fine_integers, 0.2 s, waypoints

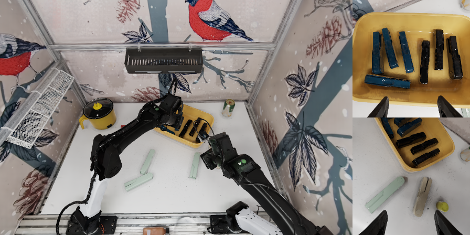R 251 -208 182, 65 14 -75, 48 -84 26, 59. L 448 -50 165, 54 -24 -81, -42 -91 -1, 60. Camera -128 -54 869, 65 -1 -76, -1 -100 0
25051,-20771,18228,27377,8757,10910,5928,44754,-5011,16499,28043,-6269,9253,6047

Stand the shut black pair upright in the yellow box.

25062,-20765,18315,27292,8782,10995,6040,41990,-986,19099,28159,-5771,9299,6032
